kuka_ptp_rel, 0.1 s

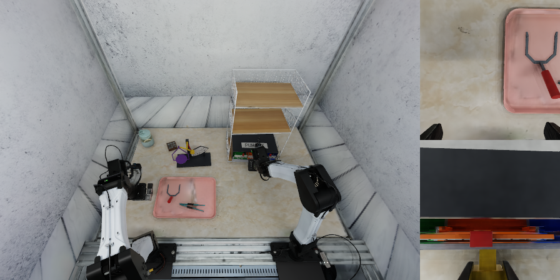R joints 19 105 57 -6 14 17, 428 -201 39, 62 -4 -78, -5 -100 1, 26. L joints 22 60 56 -69 7 20, 199 364 157, 31 -1 -95, 1 -100 1, 93. Camera -135 56 890, 66 0 -75, -1 -100 0

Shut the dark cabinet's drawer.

R: PTP_REL {A1 -0.22, A2 0.45, A3 0.64, A4 -0.14, A5 -0.13, A6 -0.18}
R: GRIP(22.4)
